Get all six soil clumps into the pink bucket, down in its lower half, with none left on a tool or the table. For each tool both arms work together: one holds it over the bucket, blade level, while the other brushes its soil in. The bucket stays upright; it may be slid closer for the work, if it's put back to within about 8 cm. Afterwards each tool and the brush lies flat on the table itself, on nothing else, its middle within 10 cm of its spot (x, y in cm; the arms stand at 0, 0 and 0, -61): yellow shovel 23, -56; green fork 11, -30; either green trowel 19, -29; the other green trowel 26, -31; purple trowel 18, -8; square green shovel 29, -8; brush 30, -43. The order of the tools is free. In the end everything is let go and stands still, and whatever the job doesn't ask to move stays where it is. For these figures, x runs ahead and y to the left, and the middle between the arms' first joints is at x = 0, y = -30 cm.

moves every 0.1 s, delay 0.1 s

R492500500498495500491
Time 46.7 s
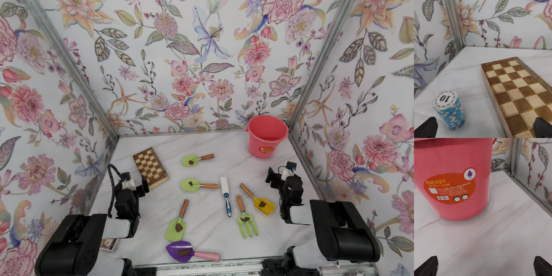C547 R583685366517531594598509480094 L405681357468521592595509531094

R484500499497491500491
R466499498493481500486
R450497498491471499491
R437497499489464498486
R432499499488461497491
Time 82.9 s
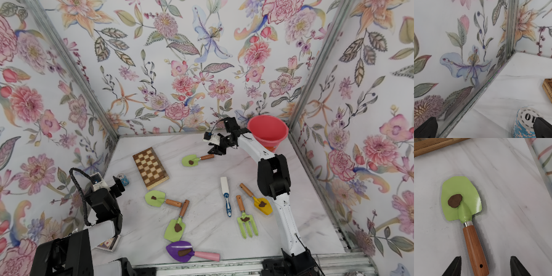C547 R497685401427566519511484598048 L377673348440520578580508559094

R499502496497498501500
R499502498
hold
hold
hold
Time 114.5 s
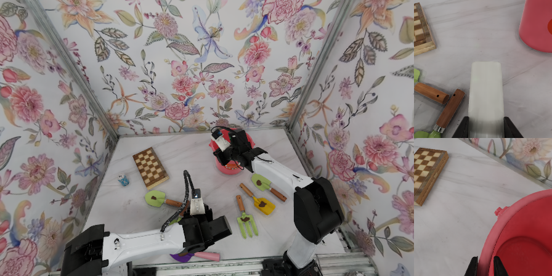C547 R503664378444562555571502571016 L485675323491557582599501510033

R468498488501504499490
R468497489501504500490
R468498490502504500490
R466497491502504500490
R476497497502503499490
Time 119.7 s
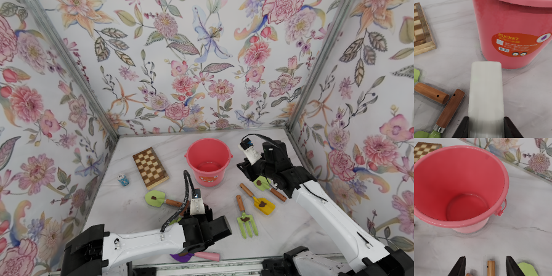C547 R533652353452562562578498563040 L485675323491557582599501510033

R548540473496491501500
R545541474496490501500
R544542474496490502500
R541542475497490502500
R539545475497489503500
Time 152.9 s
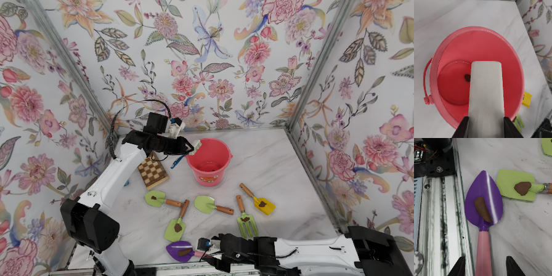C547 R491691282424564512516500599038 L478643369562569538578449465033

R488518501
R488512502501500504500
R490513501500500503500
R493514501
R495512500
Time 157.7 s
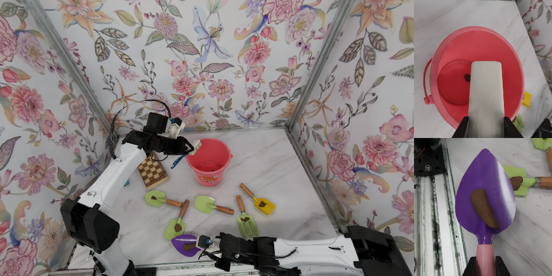C547 R493687286426565519524500597019 L478643369562569538578449465033

R527445532498505493490
R527446530498503493490
R527445531498503494490
R527444531498503496490
R526445532498503496490 L502494496
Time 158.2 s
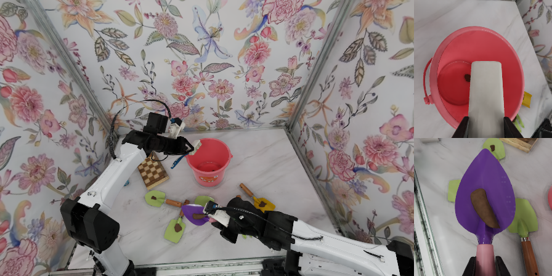C547 R502667305435570529540499592019 L478643369562569538578449465033

R525448533498502496490 L504489492500502501490
R524452535497503495490 L514481480500504502490
R524453537497503496490 L523472470501506502490
R523459541497504496490 L535475464501508503490
R523464544497505497490 L539481461500508504490
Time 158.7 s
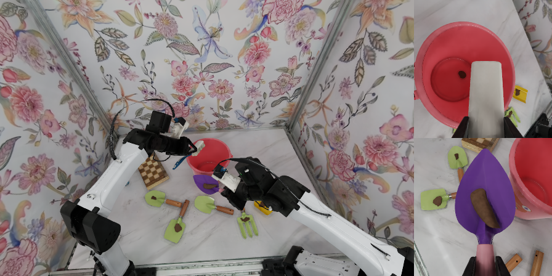C547 R511649325445576535552498585019 L484639363563570534577450461033

R519476547497506497490 L542485466500507504490
R516484549498507497490 L543489472500506504490
R509493544498506498490 L540494484500504504490
R505497539499505498490 L536498493499503505490
R502495527501503500490 L522504499498501504490
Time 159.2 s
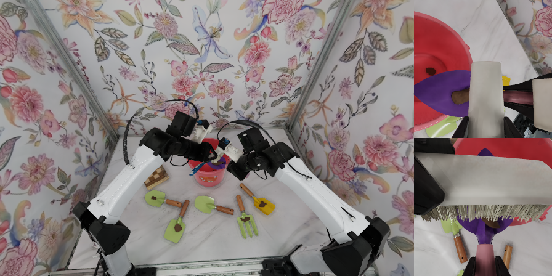C547 R517648347457583536564500577019 L504633351565572526573453450033

R501491519503502500490 L508509502499499503490
R501485511505501502490 L498509500499498503490
R500481508506500502490 L497505500
R500480506506500503490 L499496500
R500480505506500503490 L499495500
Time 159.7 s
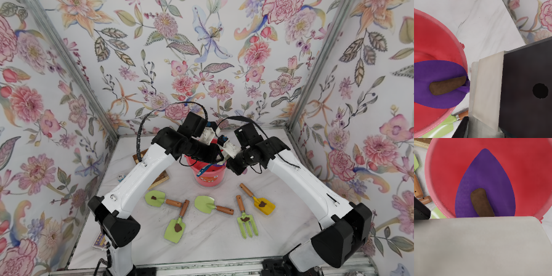C547 R518651352460585534566500575019 L508636351562575524574455451033

R500480505506500503490 L499494499
R500480505506500503490 L499494499
R500481505506499503490 L499495499
R500486502504499502490 L499494500
R499491500503499502490 L499494499
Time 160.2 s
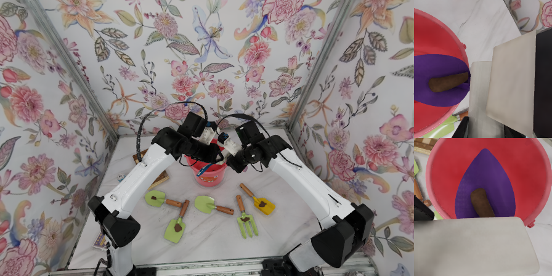C547 R518648354459583537566499575019 L508637352561575525575455451033

R499493499 L500494499
R499494498 L500494499
R499496498 L500494500
R499497499 L500496500
R498500499 L501498500
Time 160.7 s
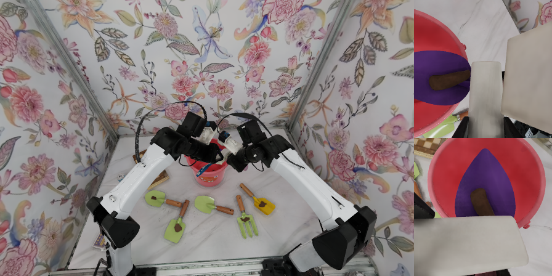C547 R518646354458582539566498575019 L508636351561575525575455451033

R499502499
R499502500
R499502500
R500502500
R500502500
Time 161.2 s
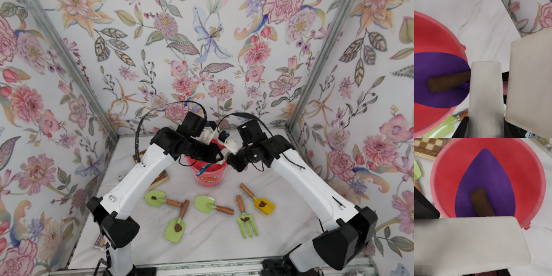C547 R518646354457582539566498575019 L508635352562574526575455451033

R500502500
R500502500
R500502500
R500502500 L498503498500499496490
R500502500 L496506496500498493490
R500502500 L497509496499499493490
R500502500 L502505499500500494490
L505506503500501496490
L504510503
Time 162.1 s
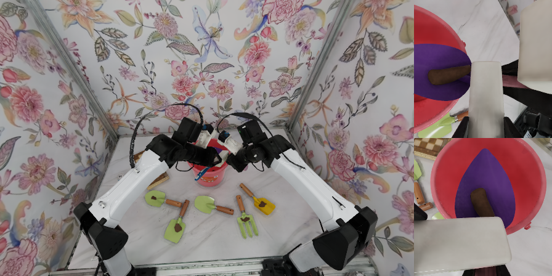C547 R518646354457582539566498575019 L506637349564571528574453452033

L502510502
L501508501
L498509502497500499490
L495511504
L491513508497498499490
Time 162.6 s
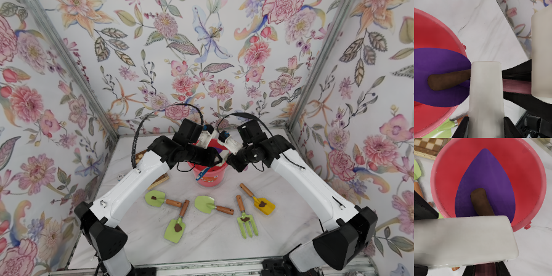C547 R518646353457582539566499575019 L507638351565570529573452451033

L488515512497497500490
L483515516497495501490
L481514518497494501490
L479511519498494501490
R500502499 L478509520498493500490
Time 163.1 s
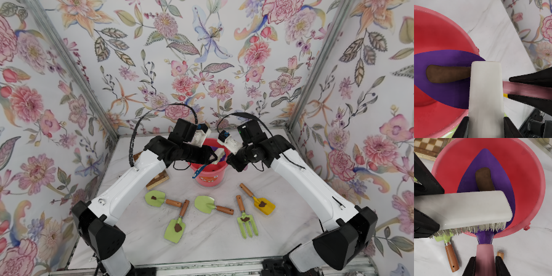C547 R518646354457581539566498575019 L502640355564570532575451456033

R500502499 L478505520499493500490
R500502499 L476505520498493500490
R501502499 L475503519498493501490
R501502499 L475501519498493501490
L473504520499492501490
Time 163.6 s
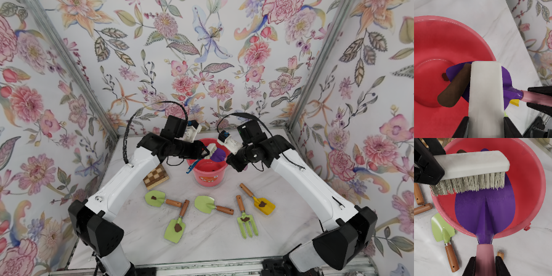C547 R517646354457581539566498575019 L494640362563569536577449462033

L470509521498491502490
L474506517498493502490
L478501514498494502490
L482493511498495502490
L484485510498496501490
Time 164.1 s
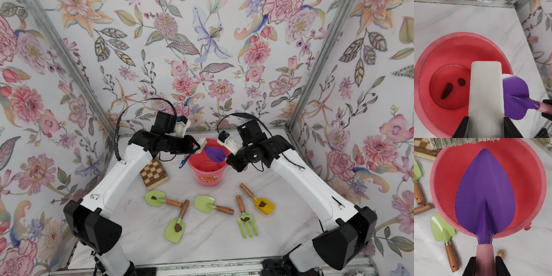C547 R517646354457582539566498575019 L484638368559569543581450469033

L489493507497497501490
L492509505494498503490
L496525503491499504490
L497525503491499504490
L498522505493499503490
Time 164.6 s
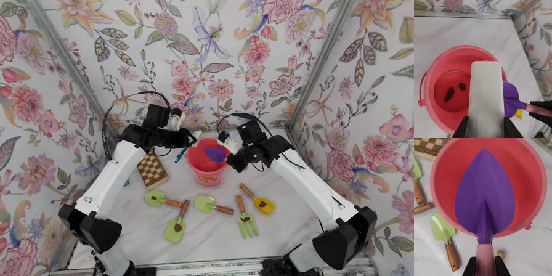C547 R518646354457582539566499575019 L482630369558566547581450469033

L498519505494499503490
L498516505495499502490
L497510503497500501490
L498503501
hold
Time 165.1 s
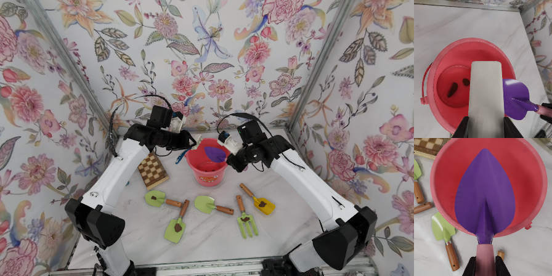C547 R518646354457582539566499575019 L481636370556571543583451473033

L501498499
L502498499
L502498499
L501498499
L501498499
L501498499
hold
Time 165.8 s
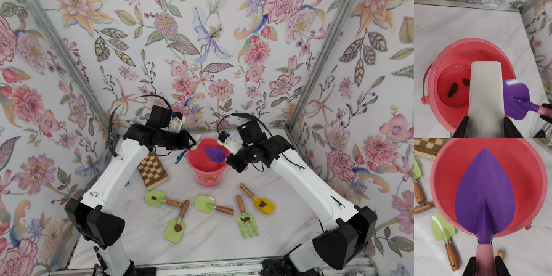C547 R518646354457582539566499575019 L481636370557571543582450473033

hold
L495499497501498500490
L489499494501496500490
R493496497501497500490 L472499486501491500490
R486492493501493501490 L457495479501486500490
R471486485502487502490 L443490475503481500490
R456481478503480504490 L438487474504478500490
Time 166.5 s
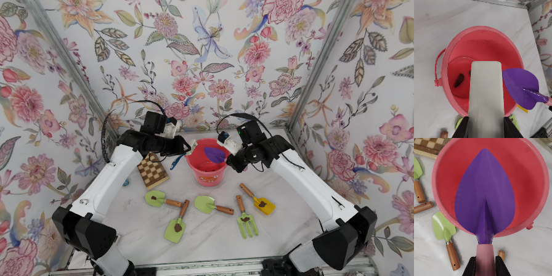C547 R517646353457582538564498577019 L473638364553572544584450480033

R445485474503476505490 L436491473504476500490
R442492472501474506490 L435496473503476500490
R443502472500474506490 L435499473502476500490
R442506474501473506490 L435500473501476500490
R441510476502473508490 L436502472500476501490
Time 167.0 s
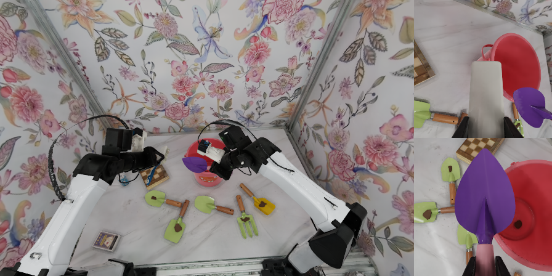C547 R498644341445580525540499592019 L448634351539570560587450502033

R439514477502473509490 L436505469498477501490
R439521477501472510490 L436508466497477501490
R439529476500472509490 L436509464496478501490
R439535476500472509490 L438510463496479501490
R439537476500472509490 L440510463496480501490
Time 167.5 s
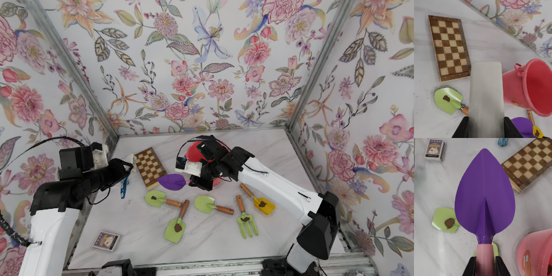C547 R477652332436576506509500600019 L421632338517568571581449528033

R440538476500472510490 L444511463496482500490
R441539476499472511490 L446511463496484499490
R443540476499473511490 L451511465496486499490
R443539476499473511490 L456511467496489499490
R443535477499474512490 L472509476497494499490
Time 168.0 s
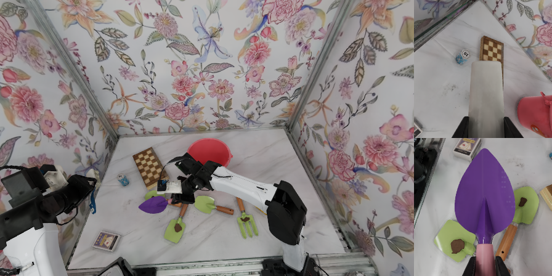C547 R458673322434574483478504598019 L395633323493569572568450554033

R443532477499474513490 L483507484498498499490
R448536477498475512490 L496505493
R452541477497476511490 L502503497499503499490
R465544480497481509490 L503502499
R476544483497485507490 L503502499
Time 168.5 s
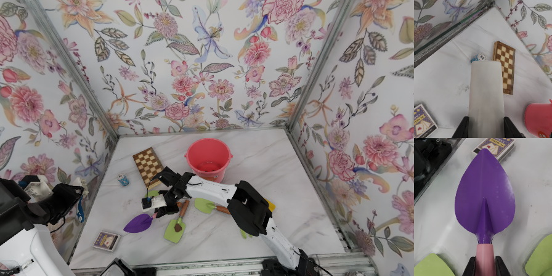C547 R439692315436568464453503588019 L388634318489570571565451558033

R487532487497490506490 L502502499
R490518492498493507490 L502502499
R492504494498495507490 L502501500
R494500494498496506490
R497502492496496503530
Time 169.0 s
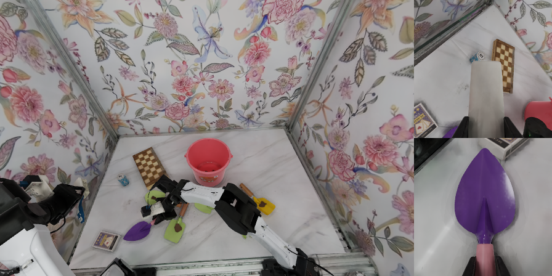C547 R435703313437566459446501584019 L389635318491570571565451558033

R498503491496496502530
R499504491496497502525
R499504492496497501500
R500505492496497501500
R501507493497498500500
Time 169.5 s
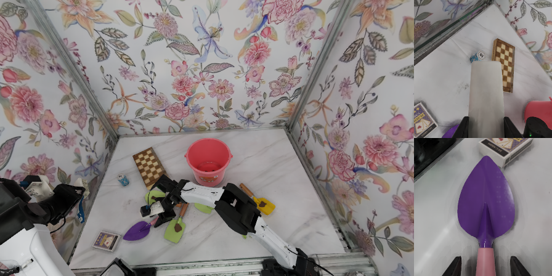C547 R434702313436564457445500583048 L389635318491570570565451558033

R501506495
R501504497
R501502499
R502503500
R502502500
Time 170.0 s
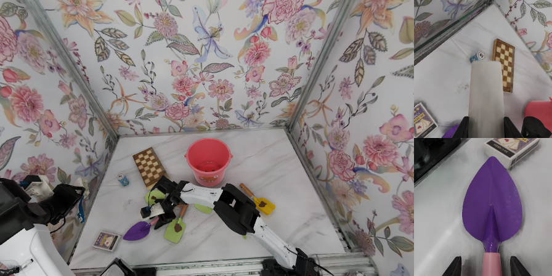C547 R434703311436563455443502582048 L389635318491570570565451558033

R502502500
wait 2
R499499502
R499499502
R499499502
R499499502
R499499502
R499499502
R500490502
R501482503
R504461505
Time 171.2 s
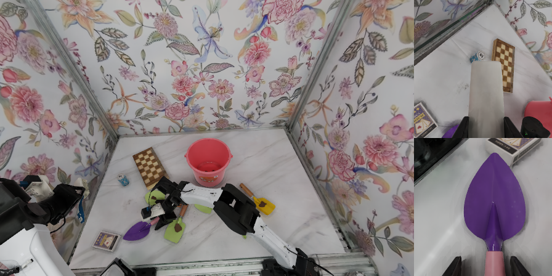C547 R435704311437563455443503582048 L389635318491570570565451558033

R506440507501502500500
R512436512501510500500
R519436519502518500500
R526450528503530499495
R526466536504538499495
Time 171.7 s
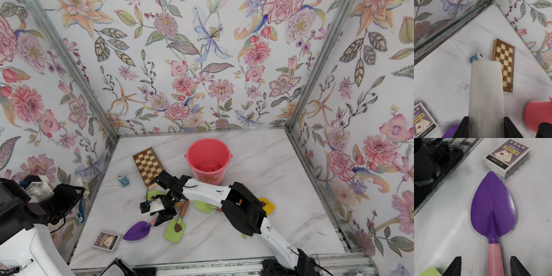C547 R438691312435564459450505586047 L389635318491570570565451558033

R525481541504543498500
R521486545505545499500
R520484547505546500500
R521480549506547502500
R517477544506541503500
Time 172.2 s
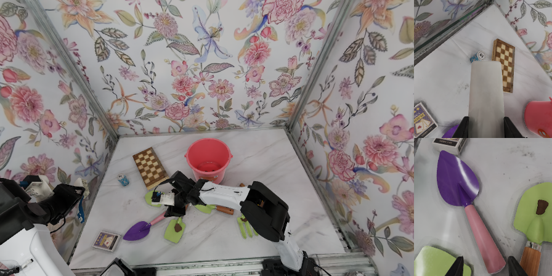C547 R449692322431572491494506600044 L389635318491570570565451558033

R514475539506535504500
R507476530506524505500
R505477521505516505500
R503478515505510505500
R502477512505507505500
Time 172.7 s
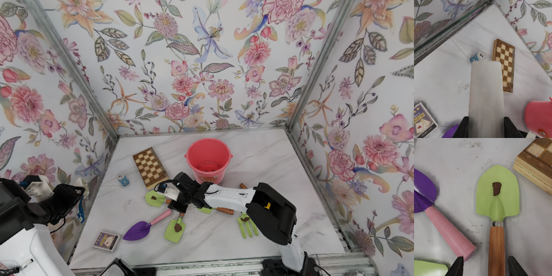C547 R453691331433573514524503597044 L389635318491570570565451558033

R502477510505505504500
R502477509505505504500
R501479508504504504500
R501486506503503503500
R501496503
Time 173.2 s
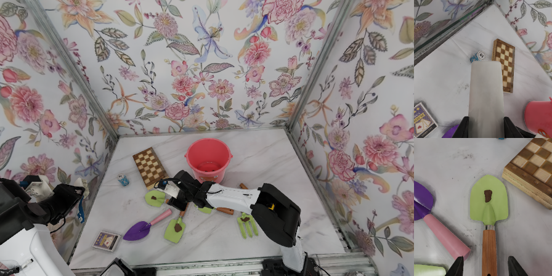C547 R453686333431569520528501596044 L389635318491570570565451558033

R501504501
R501505499
R500504499
R500504499
R500504499
R500503499
R500504499
R500504499
R500503499
R500503499
R498512501
R496520502
R493532504499499499492
